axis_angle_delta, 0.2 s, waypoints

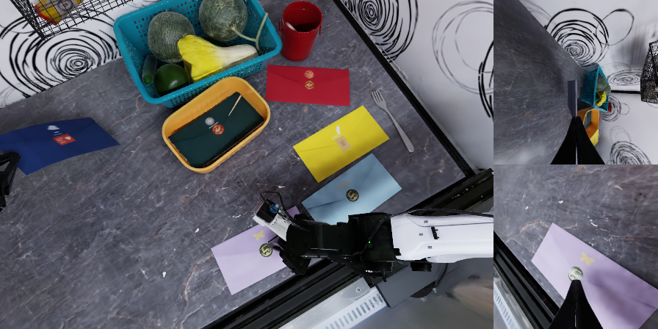R 141 -59 45, 29 53 -80, 49 -80 -35, 0. L 508 304 185, 67 -54 -52, 19 -55 81, 2. Camera 138 11 743, 26 -14 -96, -48 -88 0

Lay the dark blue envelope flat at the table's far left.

right position: 0.0 0.0 -0.1; rotation: -0.77 0.22 0.60 0.3
left position: 6.1 0.6 -0.5; rotation: -0.99 -0.04 0.14 5.4; gripper: 0.0
